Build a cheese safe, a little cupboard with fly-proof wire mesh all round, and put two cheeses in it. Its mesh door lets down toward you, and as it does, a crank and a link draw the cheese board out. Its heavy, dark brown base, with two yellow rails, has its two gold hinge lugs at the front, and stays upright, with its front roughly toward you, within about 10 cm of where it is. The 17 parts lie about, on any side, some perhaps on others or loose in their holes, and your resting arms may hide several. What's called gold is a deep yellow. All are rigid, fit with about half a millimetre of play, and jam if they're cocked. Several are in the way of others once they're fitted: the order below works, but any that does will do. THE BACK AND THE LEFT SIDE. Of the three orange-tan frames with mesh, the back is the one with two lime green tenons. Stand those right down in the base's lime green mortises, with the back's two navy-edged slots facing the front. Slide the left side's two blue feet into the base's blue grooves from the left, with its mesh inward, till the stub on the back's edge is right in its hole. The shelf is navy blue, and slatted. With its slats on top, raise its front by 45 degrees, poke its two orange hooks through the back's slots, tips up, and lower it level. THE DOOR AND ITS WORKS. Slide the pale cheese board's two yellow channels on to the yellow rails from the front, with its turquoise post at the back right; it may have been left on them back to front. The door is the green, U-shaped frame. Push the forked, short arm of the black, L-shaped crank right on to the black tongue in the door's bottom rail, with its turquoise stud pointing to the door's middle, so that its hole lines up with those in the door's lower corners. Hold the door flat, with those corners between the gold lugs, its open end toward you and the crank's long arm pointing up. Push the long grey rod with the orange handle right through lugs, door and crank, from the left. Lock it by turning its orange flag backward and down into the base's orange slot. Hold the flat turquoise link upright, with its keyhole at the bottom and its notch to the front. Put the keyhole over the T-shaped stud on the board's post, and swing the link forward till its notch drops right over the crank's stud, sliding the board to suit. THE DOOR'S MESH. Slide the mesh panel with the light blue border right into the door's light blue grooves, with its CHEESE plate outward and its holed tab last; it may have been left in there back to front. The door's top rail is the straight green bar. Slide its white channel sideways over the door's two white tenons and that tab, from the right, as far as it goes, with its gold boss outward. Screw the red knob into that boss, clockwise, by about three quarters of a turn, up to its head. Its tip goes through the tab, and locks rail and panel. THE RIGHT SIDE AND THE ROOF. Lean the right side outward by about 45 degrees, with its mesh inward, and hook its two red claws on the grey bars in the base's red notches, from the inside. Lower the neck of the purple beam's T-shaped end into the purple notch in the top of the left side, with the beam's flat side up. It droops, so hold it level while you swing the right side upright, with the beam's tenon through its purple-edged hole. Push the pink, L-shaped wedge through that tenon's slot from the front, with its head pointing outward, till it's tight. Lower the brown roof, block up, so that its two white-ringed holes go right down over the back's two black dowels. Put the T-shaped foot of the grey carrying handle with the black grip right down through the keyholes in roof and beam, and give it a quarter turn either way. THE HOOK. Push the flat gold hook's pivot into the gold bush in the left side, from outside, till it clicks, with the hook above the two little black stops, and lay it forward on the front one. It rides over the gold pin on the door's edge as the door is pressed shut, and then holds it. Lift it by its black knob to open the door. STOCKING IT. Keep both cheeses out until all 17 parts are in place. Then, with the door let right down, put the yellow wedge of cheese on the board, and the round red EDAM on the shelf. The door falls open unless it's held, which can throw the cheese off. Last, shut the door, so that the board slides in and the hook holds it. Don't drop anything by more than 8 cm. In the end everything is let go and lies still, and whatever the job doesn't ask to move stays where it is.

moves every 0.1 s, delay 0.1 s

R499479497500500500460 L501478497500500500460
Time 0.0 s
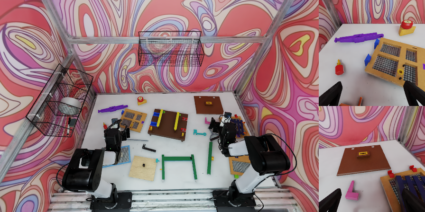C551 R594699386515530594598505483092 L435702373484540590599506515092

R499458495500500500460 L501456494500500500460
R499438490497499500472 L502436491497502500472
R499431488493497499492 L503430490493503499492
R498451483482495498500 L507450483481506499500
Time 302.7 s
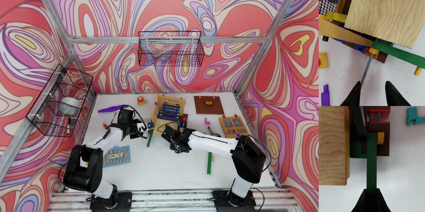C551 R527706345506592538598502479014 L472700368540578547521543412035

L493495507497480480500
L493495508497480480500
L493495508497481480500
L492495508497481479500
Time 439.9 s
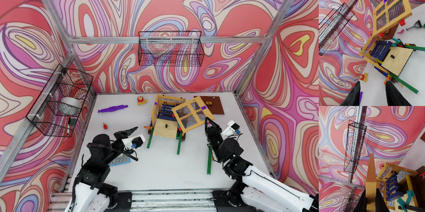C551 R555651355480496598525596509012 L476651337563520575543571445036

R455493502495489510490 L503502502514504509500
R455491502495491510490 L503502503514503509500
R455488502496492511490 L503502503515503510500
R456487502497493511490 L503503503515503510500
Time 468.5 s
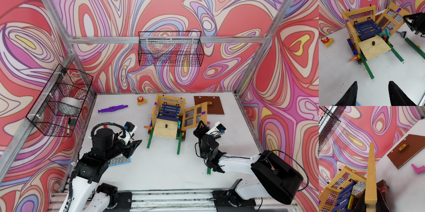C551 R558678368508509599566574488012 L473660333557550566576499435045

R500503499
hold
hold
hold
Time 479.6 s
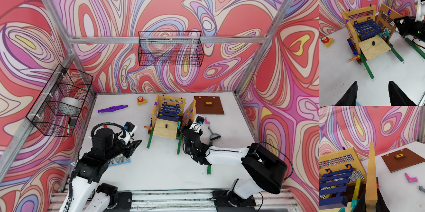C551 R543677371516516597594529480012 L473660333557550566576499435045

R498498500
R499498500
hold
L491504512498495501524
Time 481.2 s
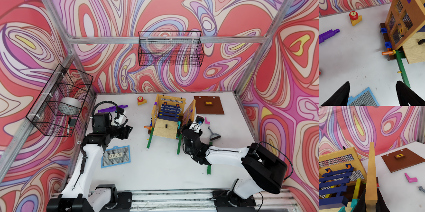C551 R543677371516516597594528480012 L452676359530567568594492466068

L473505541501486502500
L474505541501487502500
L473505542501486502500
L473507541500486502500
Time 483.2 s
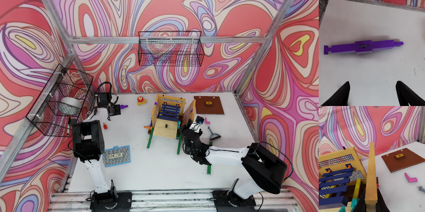C551 R543677371515516597594528480012 L420703405490579560598498520068

L490509509498494501500
L490508510499495501500
L491508508499495501500
L491510508498495501500
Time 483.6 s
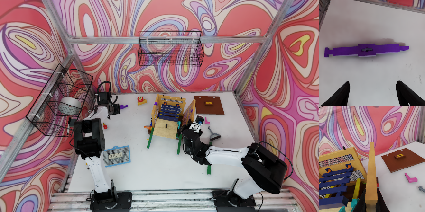C551 R543677371515516597594528480012 L418705408487580559597498523068

L492509508498495502500
L493507506498496502500
L495506503499497501500
L496505501
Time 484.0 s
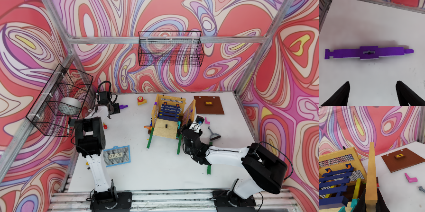C551 R543677371515516597594528480012 L417706410486580558597499525068

L496505502
L496505502
L496505502
L497504502
L497502502
L498499502
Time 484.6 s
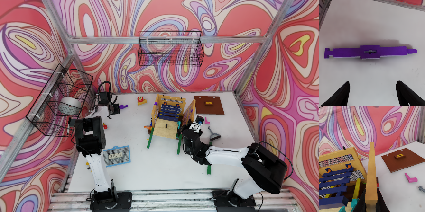C551 R543677371515516597594528480012 L416708410485581557596499527068

L499498501
hold
hold
hold
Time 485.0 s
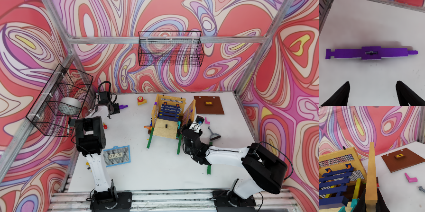C551 R543677371515516597594528480012 L416708410484581557596500527068

L498511507
L496519513500500501500
L495525517
L496519512
L496512511
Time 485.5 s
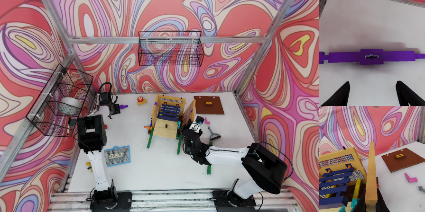C551 R543677371515516597594528480012 L415715413484582555596500528068

L496506512
L496505514503500501500
L498508511
L499509508
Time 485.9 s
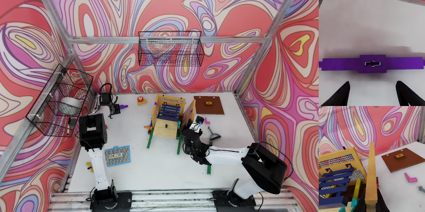C551 R543677371515516597594528480012 L414717416483581556596500528068

L499505505
L499504506
L499504507
L498506508
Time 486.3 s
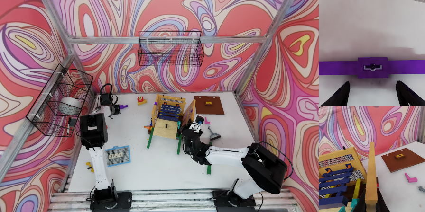C551 R543677371515516597594528480012 L413719418483581557596500528068

L499506505
L499504503
L500501502
L500500503
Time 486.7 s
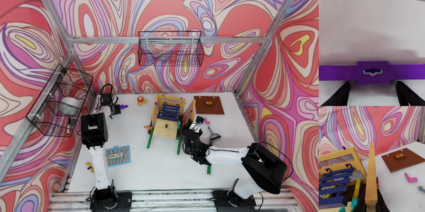C551 R543677371515516597594528480012 L413721418483581556596500529068

L500500502
L500500502
hold
hold
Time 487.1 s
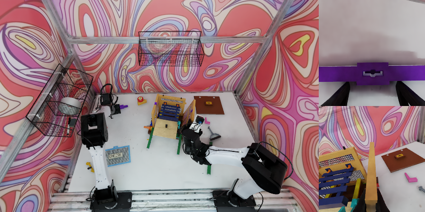C551 R543677371515516597594528480012 L413721419483580557596500529068

hold
hold
hold
hold
L501500500500500500460
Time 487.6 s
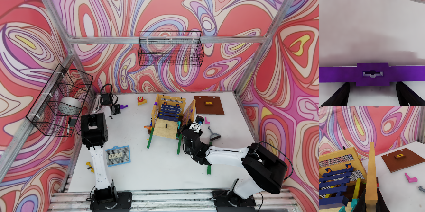C551 R543677371515516597594528480012 L413721419483580557596500529068

L500500500500500500460
L500500500500500500460
L501500500500500500460
L501500500500500500460
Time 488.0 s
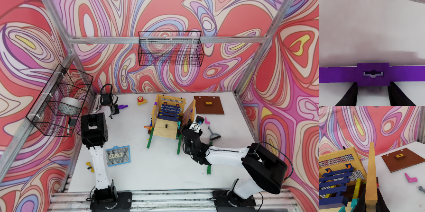C551 R543677371515516597594528480012 L413721419483580557596500529043

L500500500500500500460
L500496500
L500492500
L500483500
L501475500
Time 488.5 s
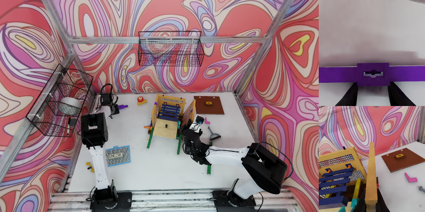C551 R543677371515516597594528480012 L413721419483581557596500529043

L501464500
L501455499
L501459499
L500464499
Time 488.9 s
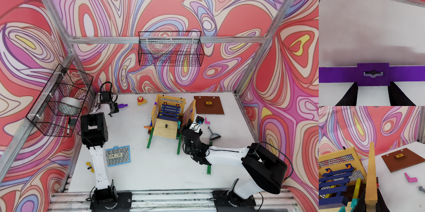C551 R543677371515516597594528480012 L413717419483582555596501528043

L500471499
L500476498
L500477499
L500476500503500501490
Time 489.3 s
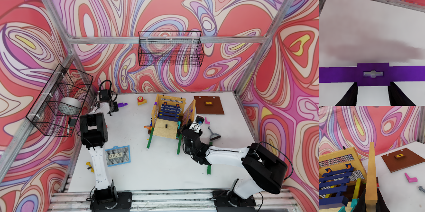C551 R543677371515516597594528480012 L413714419483582554596501528043

L500478501504500501490
L500484501503500501490
L500493501
hold
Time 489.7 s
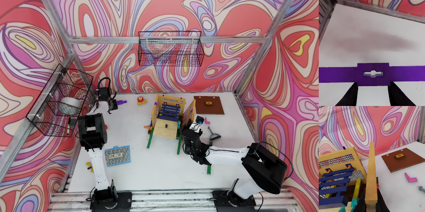C551 R543677371515516597594528480012 L413708419483580557596500528043

L500505500
L501505500
L501505500
L500505500
L500505499
L500505499
L500505500
L500505500
L500505500
L500504500
L500504500
L500504500
L500504500
L500503500
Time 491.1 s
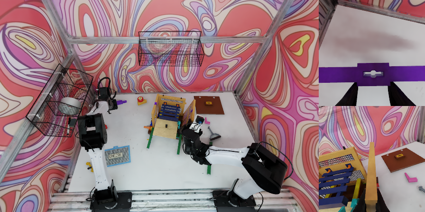C551 R543677371515516597594528480012 L413708419482580557596501529043

hold
hold
hold
L512480494500502499490
L523461488500504499490
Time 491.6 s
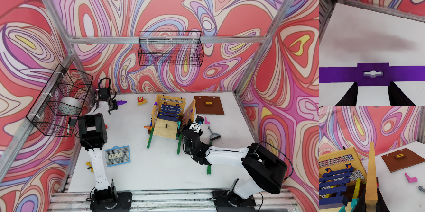C551 R543677371515516597594528480012 L413709419482581557596501529043

L534444483500505499490
L543427482503506499490
L534436488504505500490
L533441487503504500490
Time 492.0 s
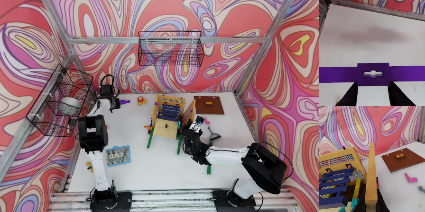C551 R543677371515516597594528480012 L422698415486582556597501523043

L534450483501503499490
L542451478499503499490
L548444476500504499490
L554439476501505499490
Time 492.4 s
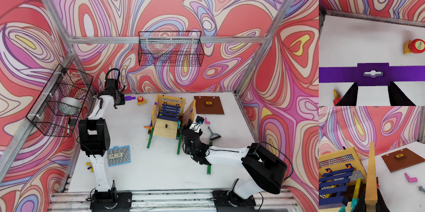C551 R543677371515516597594528480012 L434686413489582557599501517043

L553440474501505498490
L545450473500503499490
L538460473499502499490
L532467474499501499490
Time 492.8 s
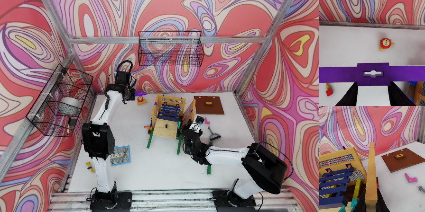C551 R543677371515516597594528480012 L452671409495581559600501507043

L531469475499501499490
L533468475500502499490
L534467476500502499490
L535472476500503499490
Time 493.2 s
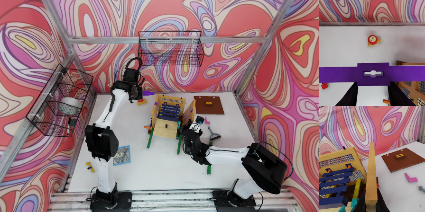C551 R543677371515516597594528480012 L465664404498581558600500502043

L535476476499502500490
L534484476498502500490
L535489476498502500490
L535495477497503501490
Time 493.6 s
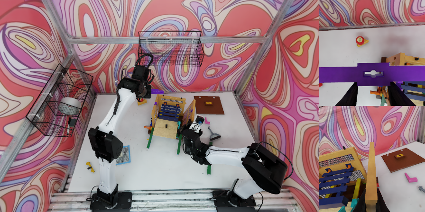C551 R543677371515516597594528480012 L478654399503580560600499495043

L535497478496502501490
L536499479497503501490
L536501478497503501490
L534504477497503501490
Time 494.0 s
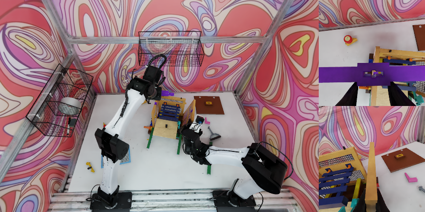C551 R543677371515516597594528480012 L492652393508580559599499488043

L535507480498503501490
L534512482499503501490
L531514484499503501490
L522513490
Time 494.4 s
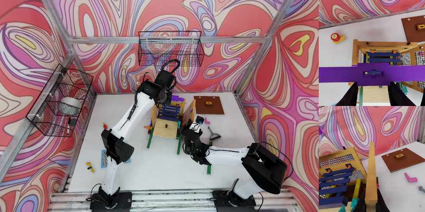C551 R543677371515516597594528480012 L505654386511581558598500481043

L514516496
L509519501500498500490
L507522502
L507516501501499500490
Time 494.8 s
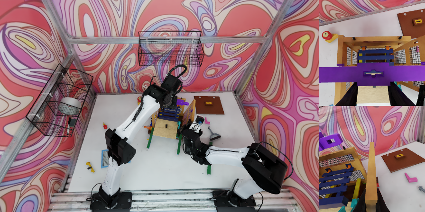C551 R543677371515516597594528480012 L511661385511583555598501479043

L507508500
L506503500503499498490
L504502500503499498490
L503500499503499498490
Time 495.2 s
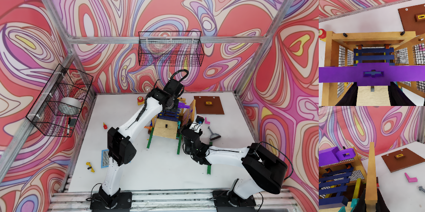C551 R543677371515516597594528480012 L513665385512583555597501478044

L503499498502499498490
L503497497502499498490
L501494497503499498490
L500494497
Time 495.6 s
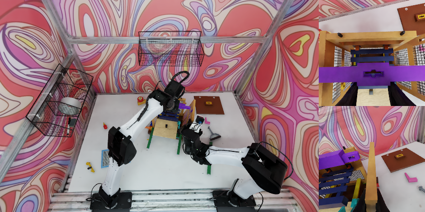C551 R543677371515516597594528480012 L514667386512582555597501477044

L498494496
L498490496
L498490496
L497489495
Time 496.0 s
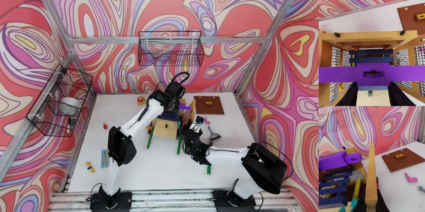C551 R543677371515516597594528480012 L514669386512582556597501477044

L498489496
L498490497
L499494499
hold
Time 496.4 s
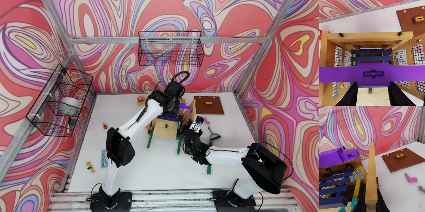C551 R543677371515516597594528480012 L514665385513581557598500478044

L500503500
L500504500
L500503500
L500503500
L500503500
L500502500
L500502500
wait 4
L499505501
L498507502499500501490
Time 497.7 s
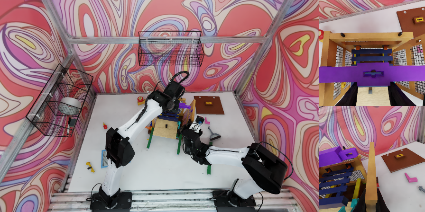C551 R543677371515516597594528480012 L514666385513581558598500479044

L498509502
L498507503
L499510502499500500490
L499508502
